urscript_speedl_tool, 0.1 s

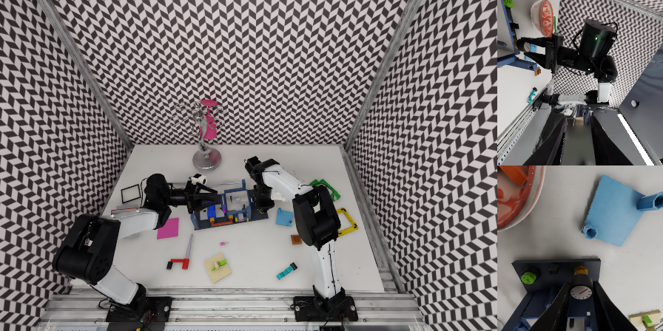R 52 828 460, 0 100 0, 14 0 -99, 32. L -122 666 406, 100 0 0, 0 -96 26, 32. Camera 880, -1 77 63, 100 1 0

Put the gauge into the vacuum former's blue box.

speedl(in_tool([-0.001, -0.002, -0.019, 0.00, -0.01, -0.08]), a=5) # right
rq_move(119) # right
speedl(in_tool([0.000, 0.000, 0.000, 0.00, 0.00, 0.00]), a=5) # left
rq_move(163) # left
